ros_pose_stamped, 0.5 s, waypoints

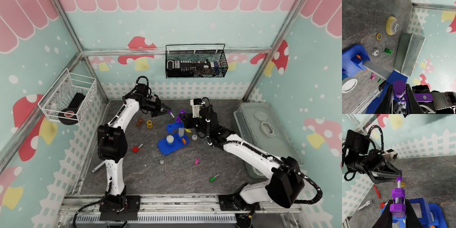R 365 -18 273, 72 62 -33, 43 -76 -49, 17. L 437 59 230, 7 -89 -45, 22 -43 88, 15. Camera -115 47 883, 63 -1 -78, -1 -100 0
right_pose: {position: {x: 0.3651, y: -0.0182, z: 0.2733}, orientation: {x: -0.813, y: -0.066, z: -0.468, w: 0.340}}
right_gripper: {position: 0.0165}
left_pose: {position: {x: 0.4367, y: 0.0593, z: 0.2301}, orientation: {x: 0.844, y: 0.111, z: -0.029, w: 0.524}}
left_gripper: {position: 0.0151}

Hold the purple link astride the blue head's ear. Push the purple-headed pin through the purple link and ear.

right_pose: {position: {x: 0.3632, y: -0.0135, z: 0.2647}, orientation: {x: -0.809, y: -0.070, z: -0.474, w: 0.340}}
right_gripper: {position: 0.0021}
left_pose: {position: {x: 0.4366, y: 0.0599, z: 0.2308}, orientation: {x: 0.843, y: 0.115, z: -0.028, w: 0.524}}
left_gripper: {position: 0.0000}
